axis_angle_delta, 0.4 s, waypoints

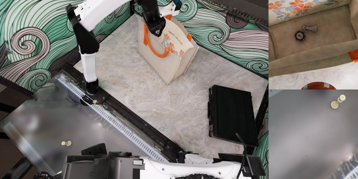R -225 15 215, -30 43 -85, 58 79 19, 55. L 347 126 304, 34 -18 -92, -53 -85 -3, 38. Camera -96 -78 712, 33 25 -91, 60 -80 0

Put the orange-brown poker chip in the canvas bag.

right position: -2.0 6.8 -3.5; rotation: -0.14 0.47 -0.87 13.7; gripper: 5.5
left position: 9.6 1.2 -4.0; rotation: -0.40 -0.58 0.71 14.7; gripper: 0.0
